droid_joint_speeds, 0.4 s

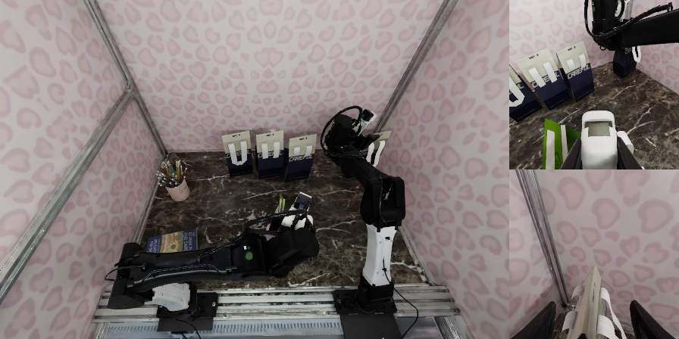R joints 6 125 105 19 78 4, 550 -406 307, 32 -95 -3, -95 -32 -5, 68. L joints -84 80 76 -26 -53 -21, 180 -53 338, 85 -43 -32, -47 -88 -6, 30. Camera -103 70 877, 63 0 -77, -2 -100 -1

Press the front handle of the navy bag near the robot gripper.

[0.01, -0.14, -0.13, -0.03, -0.05, 0.01, 0.24, 0.00, 0.01, 0.00, 0.01, -0.01, 0.00, 1.00]
